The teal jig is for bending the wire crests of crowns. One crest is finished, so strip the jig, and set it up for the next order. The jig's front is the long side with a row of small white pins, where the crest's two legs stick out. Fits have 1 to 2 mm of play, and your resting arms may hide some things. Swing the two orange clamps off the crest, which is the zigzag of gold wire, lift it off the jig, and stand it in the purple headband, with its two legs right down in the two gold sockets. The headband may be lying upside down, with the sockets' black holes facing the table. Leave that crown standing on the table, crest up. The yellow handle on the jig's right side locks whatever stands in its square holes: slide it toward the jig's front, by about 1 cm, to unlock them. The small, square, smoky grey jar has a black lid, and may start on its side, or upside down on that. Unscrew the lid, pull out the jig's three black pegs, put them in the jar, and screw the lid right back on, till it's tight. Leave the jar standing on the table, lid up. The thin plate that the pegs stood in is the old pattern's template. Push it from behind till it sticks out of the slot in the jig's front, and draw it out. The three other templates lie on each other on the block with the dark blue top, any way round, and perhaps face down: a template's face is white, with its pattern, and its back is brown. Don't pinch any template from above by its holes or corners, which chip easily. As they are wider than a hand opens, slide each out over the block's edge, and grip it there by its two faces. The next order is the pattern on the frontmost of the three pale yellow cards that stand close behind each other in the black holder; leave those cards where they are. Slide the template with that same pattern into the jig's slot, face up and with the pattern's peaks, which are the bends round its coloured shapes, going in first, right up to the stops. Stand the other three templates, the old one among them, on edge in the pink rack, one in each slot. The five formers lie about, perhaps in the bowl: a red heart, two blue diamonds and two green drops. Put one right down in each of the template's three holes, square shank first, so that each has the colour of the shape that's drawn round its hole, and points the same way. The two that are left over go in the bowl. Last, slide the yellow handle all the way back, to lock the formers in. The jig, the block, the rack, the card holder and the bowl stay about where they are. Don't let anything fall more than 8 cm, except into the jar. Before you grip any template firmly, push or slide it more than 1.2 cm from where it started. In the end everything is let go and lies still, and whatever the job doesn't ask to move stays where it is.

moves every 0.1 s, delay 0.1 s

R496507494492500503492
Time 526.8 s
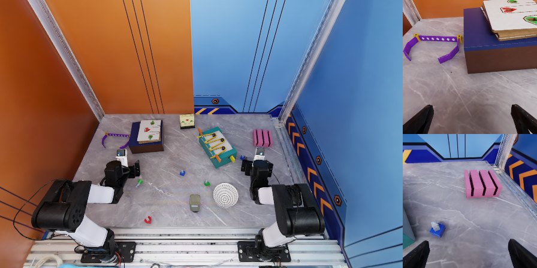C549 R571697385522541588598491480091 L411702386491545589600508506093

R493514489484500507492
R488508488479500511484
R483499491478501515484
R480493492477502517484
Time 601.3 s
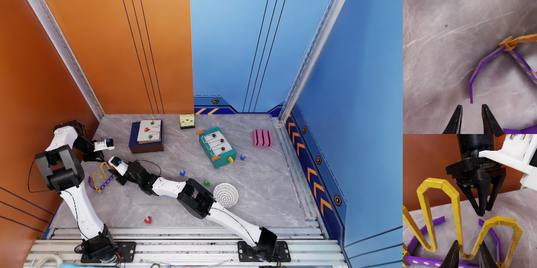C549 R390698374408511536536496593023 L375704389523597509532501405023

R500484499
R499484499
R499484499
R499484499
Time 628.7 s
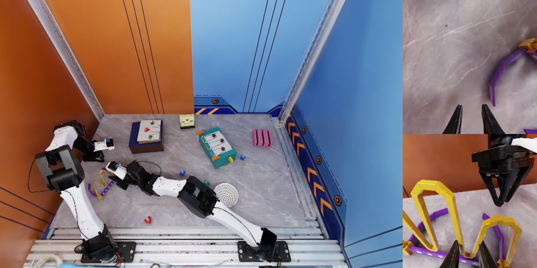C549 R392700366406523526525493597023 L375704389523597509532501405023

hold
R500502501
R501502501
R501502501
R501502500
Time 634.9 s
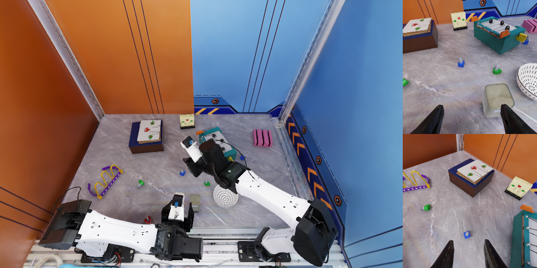C549 R487658364439551560566490575035 L484680324508540591599505489068

L518503493511494493500
L518508493511497495500
L517507494511499497500
L521508494510500498500
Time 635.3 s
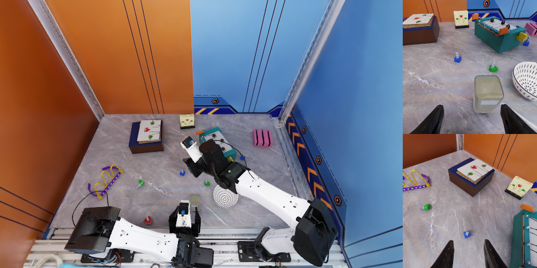C549 R487658364439552560566490575035 L490687321504536593600502495068

L518506494510501499500
L514503499509501499500
L512501503509501500500
L511501504508501500500
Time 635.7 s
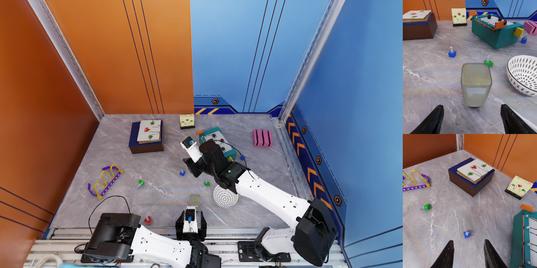C549 R487658364439552560566490575035 L495692320503534594600502496068

L511500505508501500500
L510498504508502499500
L507495507508502499500
L504493509508501500500
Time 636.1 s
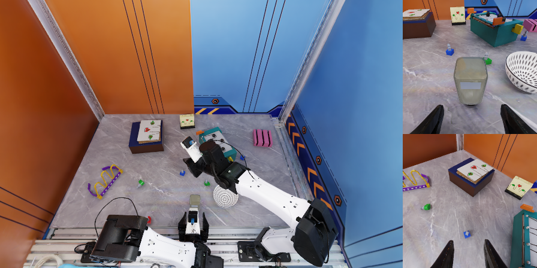C549 R487658364439552560566490575035 L497695320503534594600500496068

L501493512508501501500
L499493512508501502500
L499493510507501503500
L499491507507502502500
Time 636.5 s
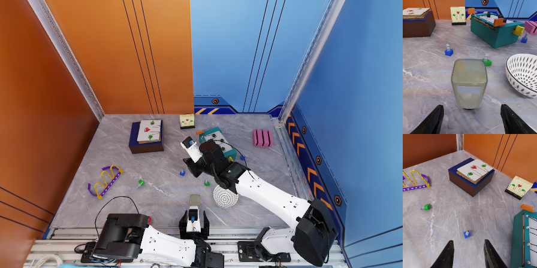C549 R487658364439552560566490575035 L497696322502533594600500498068

L500490505507502502500
L500490504507502502500
L500489504507502502500
L500489504507502501500
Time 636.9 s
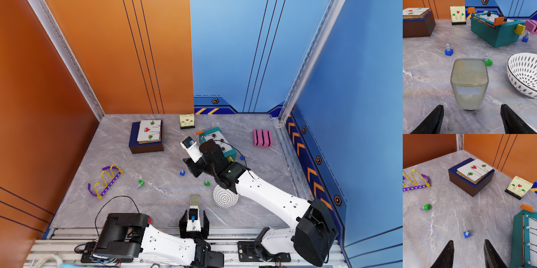C549 R487658364439552560566490575035 L497696322503532595600502497068

L499490504507501501500
L499491503505501500500
L500493502503500500500
L499496501
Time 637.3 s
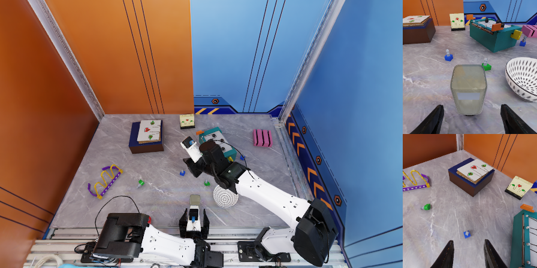C549 R487658364439552560566490575035 L497694323503528596600502496068

L499497500
hold
hold
hold
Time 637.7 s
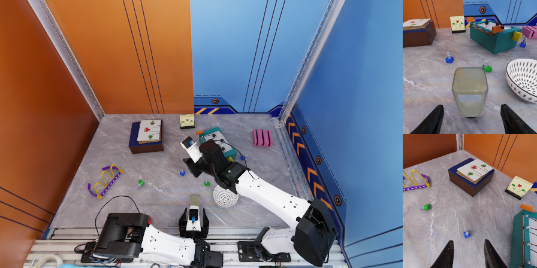C549 R487658364439552560566490575035 L496694323503527596600504496068

hold
hold
L502499499
L502499499
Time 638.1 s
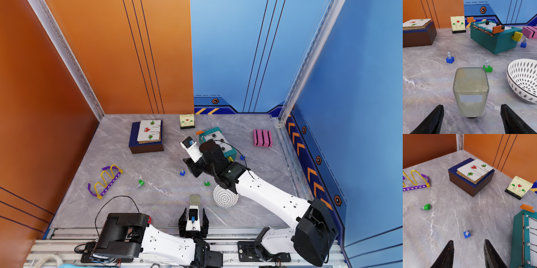C549 R487658364439552560566490575035 L496694323503527596600504496068

hold
hold
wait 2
L504502503500501500500
L507504507500502500500
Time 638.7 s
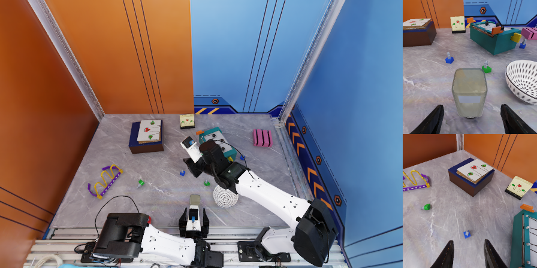C549 R487658364439552560566490575035 L497693323503527596600502496068

L506504511
L503505513
L501506513
L501507512500502502500
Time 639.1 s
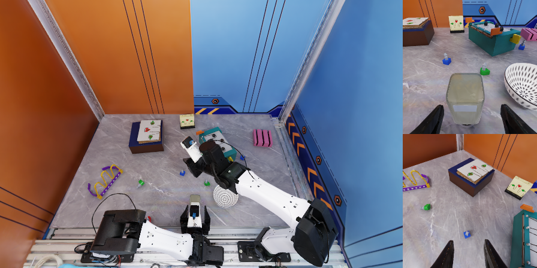C549 R487658364439551560566490575035 L498693327504528596600501496068

L499507512
L498507511
L499506508
L501505506
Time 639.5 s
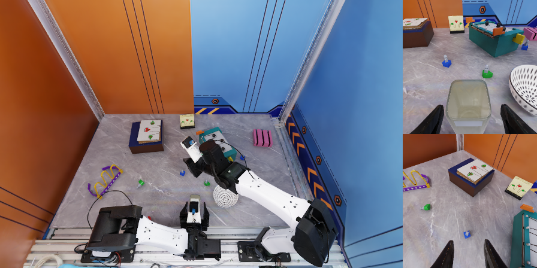C549 R487658364439551560566490575035 L497694331504528596600503495068

L502505505
L501505505
L499506505499500501500
L498507506
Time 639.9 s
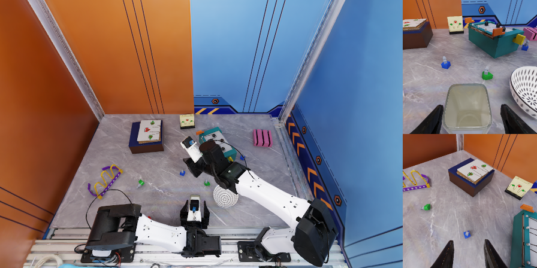C549 R487658364439551560566490575035 L498694332504527596600503495068

L498507506
L498508506
L498507505
L499507503
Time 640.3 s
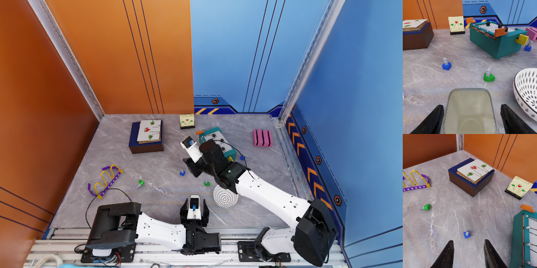C549 R487658364439551560566490575035 L497695334503527596600504496068

L499506501
L499506500
L499506500
L499506500
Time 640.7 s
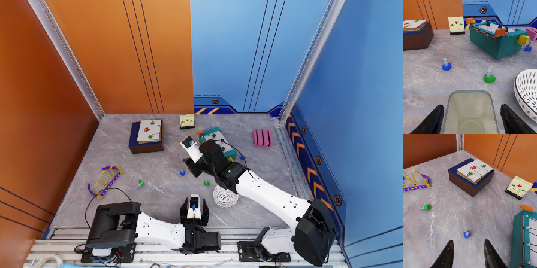C549 R487658364439551560566490575035 L497695334504527596600504495068

L499506500
L500504500
L500502500
hold
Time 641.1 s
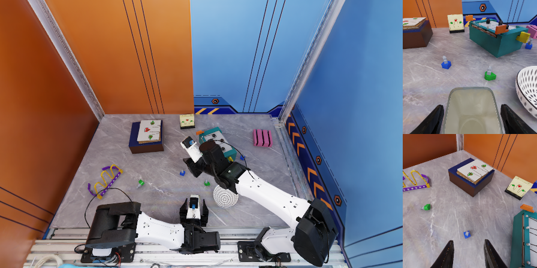C549 R487658364439551560566490575035 L497696334504528596600504494068

L500500500500499501492
L500500500500499501492
L500500500500499501484
L502500500500500499484
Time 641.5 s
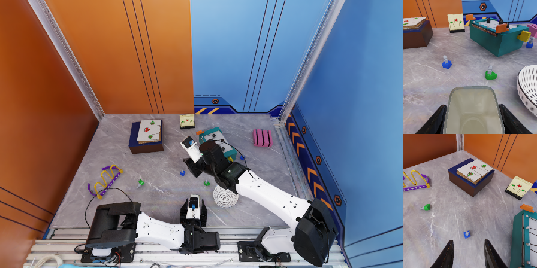C549 R487658364439551560566490575035 L496696334504529596600505495051

L502499501501500499484
L502500500501500499484
L502500500500500499484
L501500500500500500484
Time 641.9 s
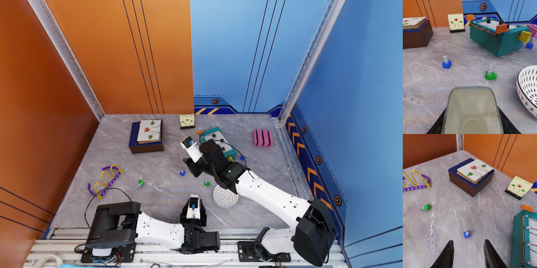C549 R487658364439551560566490575035 L496696334504529596600504495045

L501500500501500500492
L501500500501500500492
L501500500500500500492
hold
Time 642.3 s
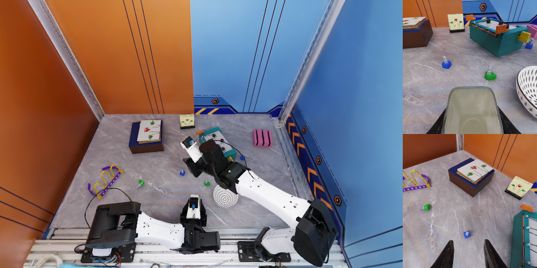C549 R487658364439551560566490575035 L497696334504529596600504495045

hold
hold
hold
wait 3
R503504500493504501529 L495491500500500504490
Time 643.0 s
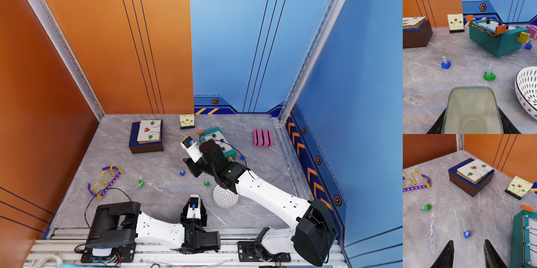C549 R487658364439551560566490575035 L497696334504529596600503495045

R506508499485508501529 L492481499499500507490
R509508501479511502515 L495472498495500501490
R510506504475514503500 L500465497490500493490
R510506507473516504500 L498471499485499487490
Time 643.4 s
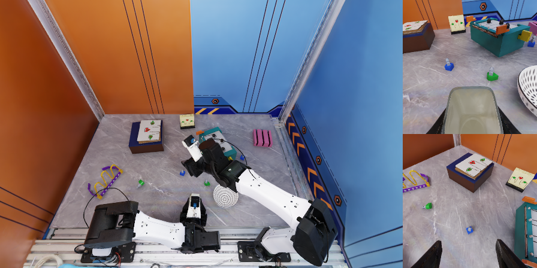C549 R489658365443557559572501570064 L496691334503532595600507494045

R509509505471517504500 L493483501481498485490
R509510503470516504500 L488495503478498485490
R509509502470516504500 L488501503476498485490
R510508502470516504500 L489502503475499484490
